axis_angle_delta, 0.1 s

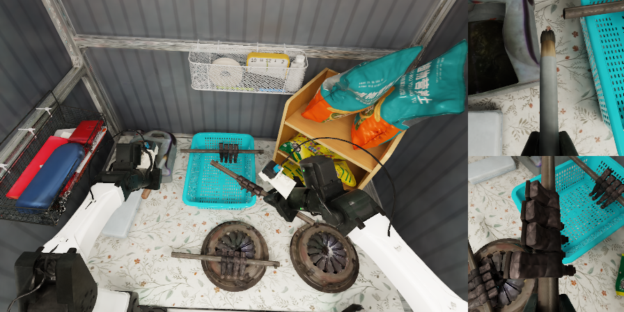R 286 -73 278, 39 62 -68, 85 -53 1, 16. L 398 301 177, 61 -7 -79, -10 -100 1, 14. Camera -47 17 871, 62 2 -78, 6 -100 2

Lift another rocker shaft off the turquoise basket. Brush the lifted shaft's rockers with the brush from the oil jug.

right position: -0.3 1.2 -2.2; rotation: 0.16 -0.01 0.99 9.6; gripper: 0.0
left position: 1.6 2.6 -1.7; rotation: 0.34 0.83 0.45 8.9; gripper: 0.0
